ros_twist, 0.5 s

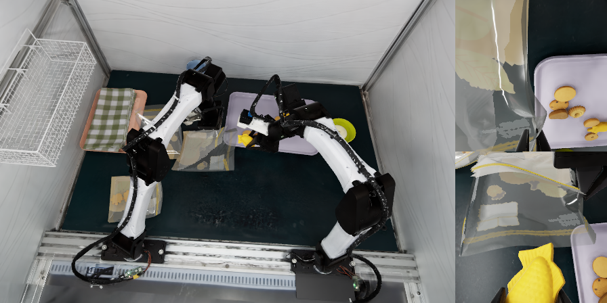R 319 -51 205, 5 65 -76, 99 -13 -5, 36. L 404 63 143, 0 -27 -96, 99 -11 4, 5. Camera -117 14 961, 47 1 -88, 6 -100 2

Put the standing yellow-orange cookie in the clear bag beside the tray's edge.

right_twist: {linear: {x: -0.002, y: 0.001, z: -0.001}, angular: {x: 0.00, y: -0.01, z: 0.00}}
right_gripper: {position: 0.034}
left_twist: {linear: {x: 0.003, y: -0.002, z: -0.002}, angular: {x: 0.00, y: 0.00, z: 0.00}}
left_gripper: {position: 0.000}
